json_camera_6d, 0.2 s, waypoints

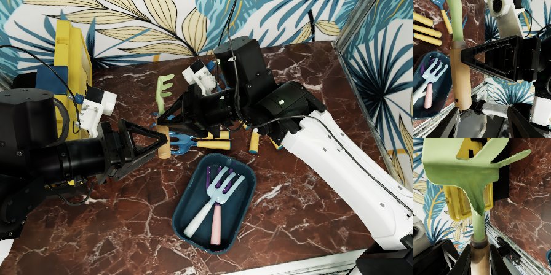R -76 -28 513, -89 21 40, 45 36 82, 22. L -91 16 451, 80 -14 59, 49 -42 -76, 56. Camera 757, 0 -40 -92
{"right": {"position": [-0.076, -0.028, 0.513], "rotation": [-0.025, -0.909, 0.416, 0.446, 0.363, 0.818], "gripper": 0.022}, "left": {"position": [-0.091, 0.016, 0.451], "rotation": [-0.350, -0.898, 0.268, 0.489, -0.419, -0.765], "gripper": 0.056}}

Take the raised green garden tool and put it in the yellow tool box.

{"right": {"position": [-0.078, -0.030, 0.486], "rotation": [-0.050, -0.927, 0.373, 0.385, 0.327, 0.863], "gripper": 0.000}, "left": {"position": [-0.083, 0.014, 0.466], "rotation": [-0.363, -0.890, 0.277, 0.497, -0.436, -0.750], "gripper": 0.054}}
